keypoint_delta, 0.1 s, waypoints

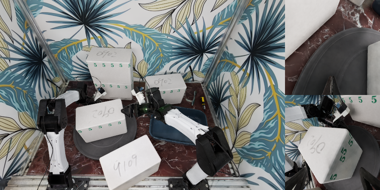R -65 664 441, -85 46 26, 52 60 61, 94. L -250 832 579, 71 68 18, 49 -29 -82, 0. Camera 877, 1 78 63, 100 -2 0

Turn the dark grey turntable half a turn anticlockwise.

R500500500500501500500501499 L501504497500501496499502496
